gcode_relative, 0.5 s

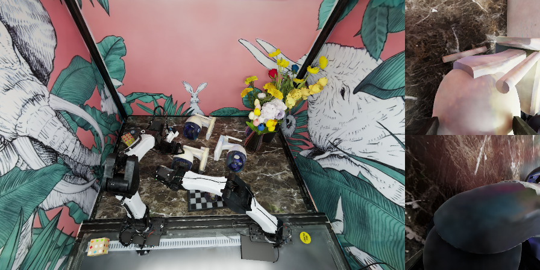R 271 164 71, 71 2 -70, 69 -24 69, 85. L 357 186 124, 20 -60 -78, -27 -80 54, 70. Camera -130 53 920, 62 0 -79, 6 -100 4

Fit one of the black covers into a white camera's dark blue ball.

T1 G91 G1 X-0.3 Y-0.3 Z-0.9 A0.2 B0.1 C-0.3 S93.8
T2 G91 G1 X0.5 Y0.2 Z0.4 A0.2 B0.4 C0.0 S70.3
